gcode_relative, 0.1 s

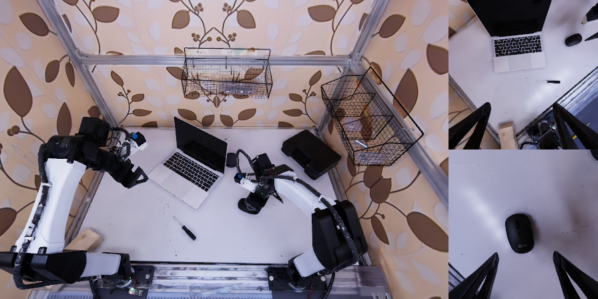R 271 -169 81, 14 22 -97, 86 -51 1, 81. L 263 246 293, 34 -30 -89, -65 -76 1, 93. Camera -130 -58 888, 63 2 -77, 1 -100 -1

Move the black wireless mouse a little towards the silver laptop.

T1 G91 G1 X0.0 Y0.0 Z0.0 A0.0 B0.0 C0.0 S79.9
